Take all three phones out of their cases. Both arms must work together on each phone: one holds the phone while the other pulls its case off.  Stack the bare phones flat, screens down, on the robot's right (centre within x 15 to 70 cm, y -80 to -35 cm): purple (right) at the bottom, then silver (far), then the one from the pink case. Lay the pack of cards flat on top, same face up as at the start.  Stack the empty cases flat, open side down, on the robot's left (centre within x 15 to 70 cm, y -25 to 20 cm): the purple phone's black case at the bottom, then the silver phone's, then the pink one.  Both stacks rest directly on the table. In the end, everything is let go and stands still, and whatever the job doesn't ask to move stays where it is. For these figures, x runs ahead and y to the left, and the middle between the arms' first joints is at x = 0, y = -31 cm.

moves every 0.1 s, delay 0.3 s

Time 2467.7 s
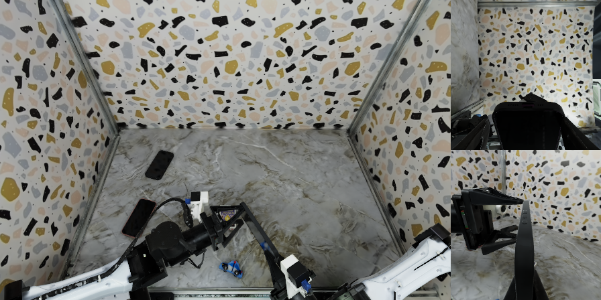C549 R525646300451500587587491549010 L512643322588495547496400498072

R501498501 L500498500
R501498501 L500498500
R501498501 L500498500
R501498501 L500498500
R501498501 L500498500
R501498501 L500498500
R501498501 L500498500
R502498501
R502499501
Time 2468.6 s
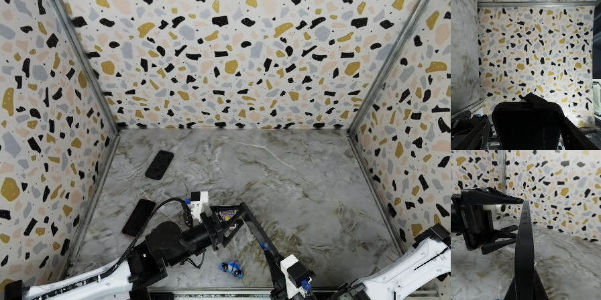C549 R525646300451500587587491549010 L512643322588495547496400498072

R502500501
R502500501
R502500501
R502500501
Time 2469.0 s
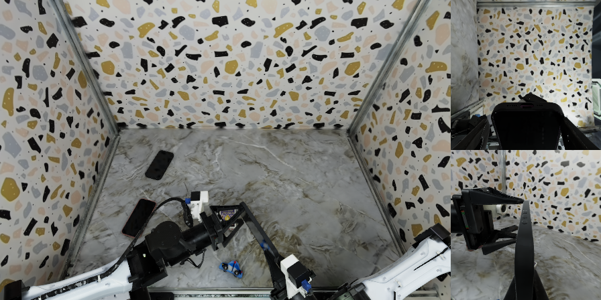C549 R525646300451499587587492549010 L512643322588495547496400498072

R502500501 L500498500501500500510
R502500501 L500497500501500500510
R502500501 L500497500501500500506
R502500501
R502500501
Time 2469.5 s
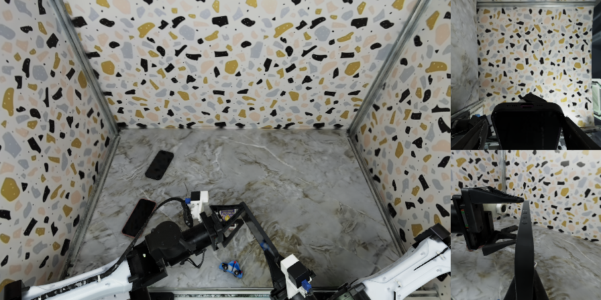C549 R525646300451499587587492549010 L512643322588495547495400498078

R502499501
R502499501
R502499501
R502499501
R502499501
R502499501
R502499501
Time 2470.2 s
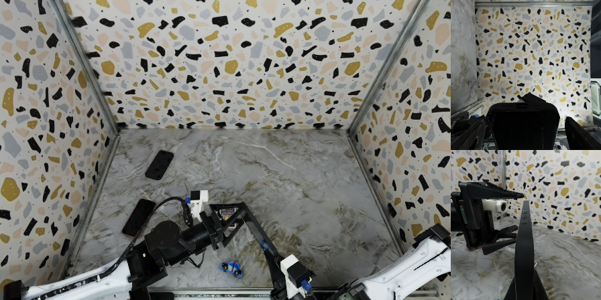C549 R525646300451499587587492549010 L512642322588494547495400497081

R502499501
R502499501
R502499501
R502499501 L501500500
R502499501
R502499501
R502499501
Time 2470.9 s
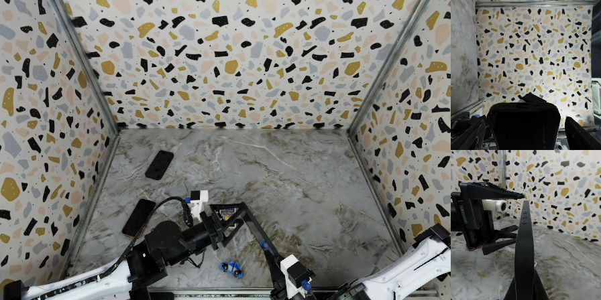C549 R525646300451499587587491549010 L512642322588495547495400497081

R502499501
R502499501
R502499501
R501499501
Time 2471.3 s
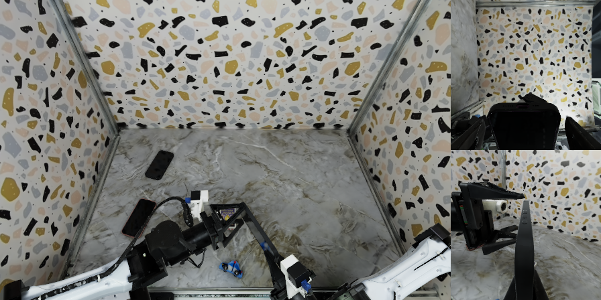C549 R525646300451500587587491549010 L512642322588495547496400497081

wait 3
R501499501
R501499501
R501499501
hold
R502499501 L500499500500500500495
R502499501 L500499500500500500495
R502499501 L500499500500500500495
R502499501 L500500500499500500495
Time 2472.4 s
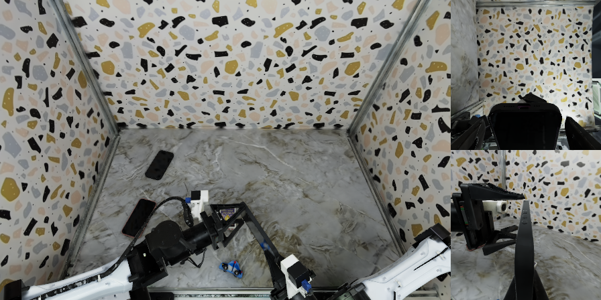C549 R525646300451499587587492549010 L512642322588495547496400497080

R502499501 L500501500499500500495
R502499501 L500501500499500500495
R502499501 L500501500499500500495
R502499501 L500501500499500500495
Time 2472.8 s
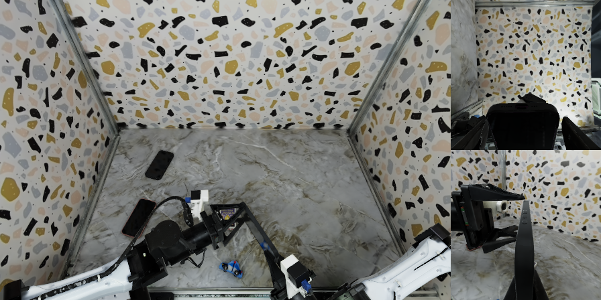C549 R525646300451499587587492549010 L512642322588494547495400497073

R502499501 L500502500499500500495
R502499501 L500502500499500500495
R502499501 L500503500
R502499501 L500503500
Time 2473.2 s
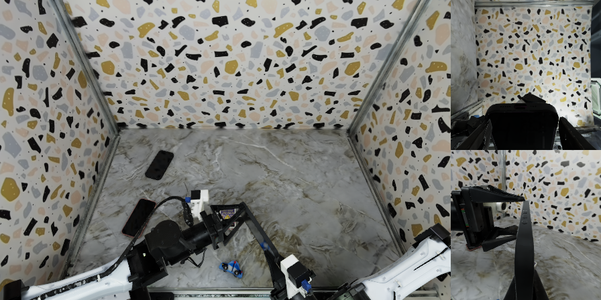C549 R525646300451499587587492549010 L512641322588494547495400497066

R502499501 L500504501
R502499501 L500503501
R501499501 L500503500
L501503500
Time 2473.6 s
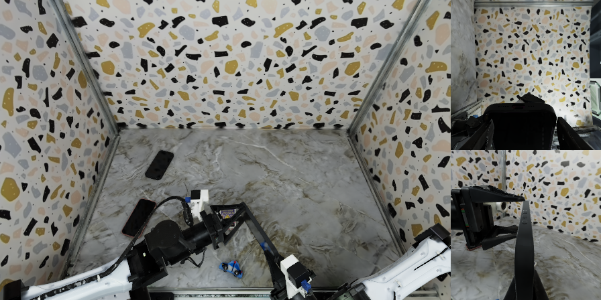C549 R525646300451499587587491549010 L512641322588494547495400497063

R501499501 L501503500
L500503500
R501499501 L500502500
R501499501 L500502500
R501499501 L500503500
L500503500
L500503500
L500503500
L500503500
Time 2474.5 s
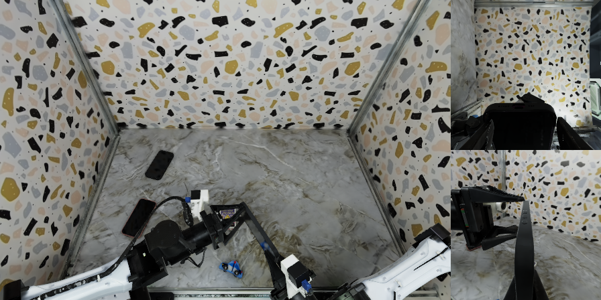C549 R525646300451499587587491549010 L512641322588494547494400497063

L500503500
L500503500
L500503500500500501520
L500503500500500501520
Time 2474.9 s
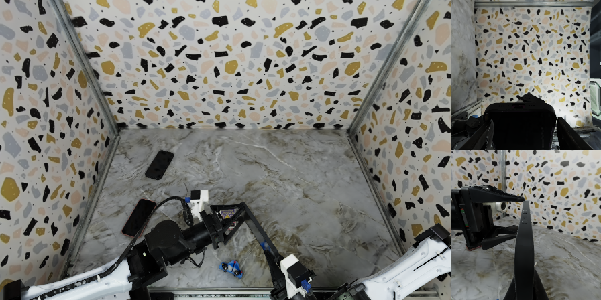C549 R525646300451499587587491549010 L512641322588494547494400497063

L500502500500500501511
R502500501
hold
L500498500
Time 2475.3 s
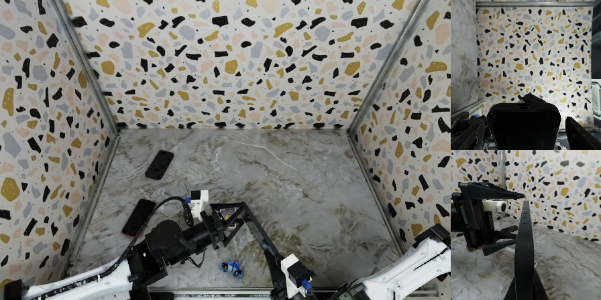C549 R525646300451499587587493549010 L512642322588495547496400498082

R502500501 L500498500
L500498500
L500498500
L500498500
L500498500
L500498500
L500498500
L500498500
L500498500
L500498500
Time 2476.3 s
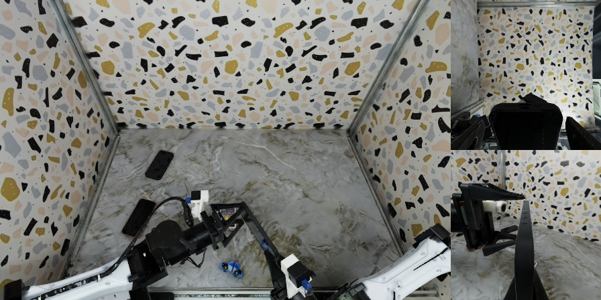C549 R525646300451499587587492549010 L512642322588496547496400498082

L500498500
L500498500
L500498500
L502498501501500498500
L503498502502500496500
L503498501503500496500
L501498500502500496500
L499498500502500497500
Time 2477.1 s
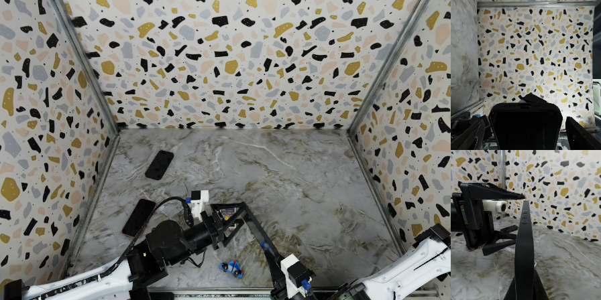C549 R525646300451499587587492549010 L512642322588495547496400497082

L498498500
L498498499
hold
hold
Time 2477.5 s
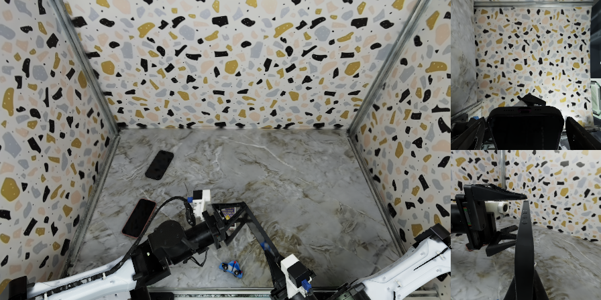C549 R525646300451499587587492549010 L513642322588493547494400496082

hold
hold
hold
hold
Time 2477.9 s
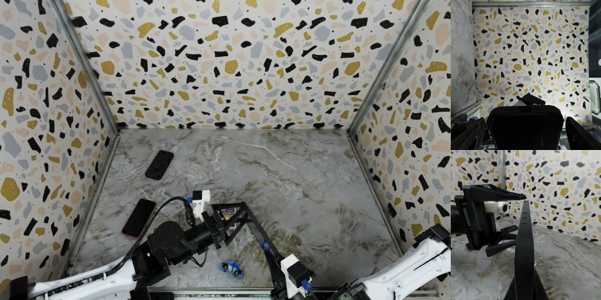C549 R525646300451499587587492549010 L513642322588492547493400496082

hold
hold
L501501500499500501477
L501501500499500501477
L500499500500500500486
